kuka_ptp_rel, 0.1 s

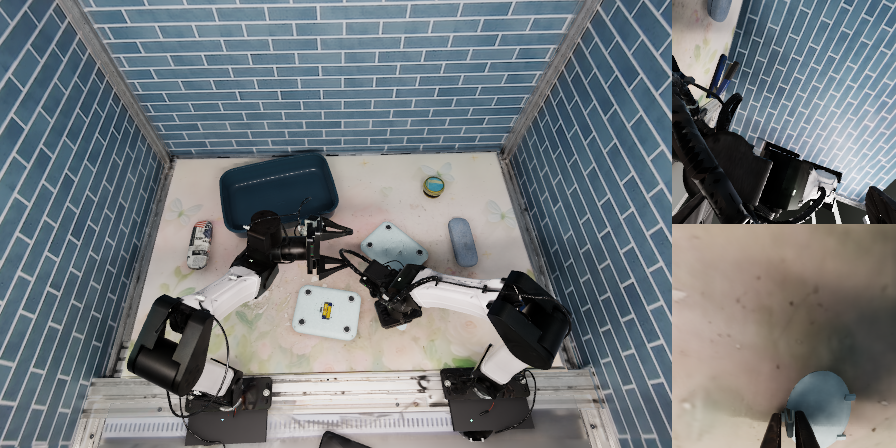R joints 50 94 50 -46 0 37, 165 -109 15, 0 0 -100, 23 -97 0, 6. L joints -24 87 42 36 65 -106, 268 15 235, -1 -100 -7, 41 -7 91, 87. Camera -112 43 980, 51 -1 -86, -4 -100 -1

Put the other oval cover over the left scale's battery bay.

R: PTP_REL {A1 0.00, A2 -0.33, A3 0.38, A4 -0.68, A5 0.00, A6 0.00}
R: GRIP(0.5)
L: GRIP(87.4)
